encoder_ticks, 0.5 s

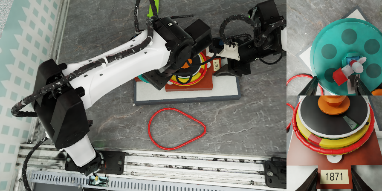R joints 17 109 62 -28 -44 -68, 317 -86 50, -3 71 -71, 100 3 -1, 50. L joints -49 110 87 -72 -21 -103, 270 95 110, 22 31 -93, 82 -58 0, 57. Camera -1 3 712, 31 21 -93, 7 -98 -20
2246,3290,2756,1724,1553,1270,50,1492,3297,3039,1224,1814,877,57

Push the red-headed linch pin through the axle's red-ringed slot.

2246,3290,2756,1724,1553,1272,9,1488,3333,3094,1180,1822,801,58
